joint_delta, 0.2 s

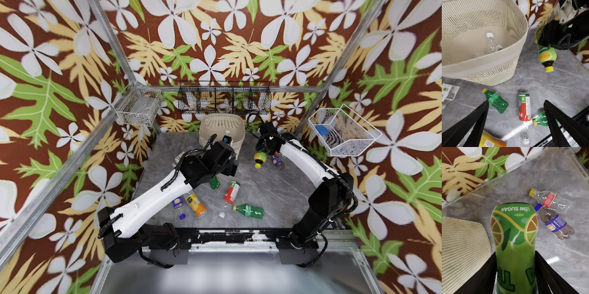R joints 20 103 95 -52 15 42, 433 -189 186, 52 -10 -85, -41 -90 -15, 54. L joints -51 81 87 -51 -16 -20, 279 38 289, 64 -35 -69, -43 -90 5, 89. Camera -48 64 797, 63 0 -78, 0 -100 0

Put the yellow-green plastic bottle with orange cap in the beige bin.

R504482588432462468459 L474496452489484458507
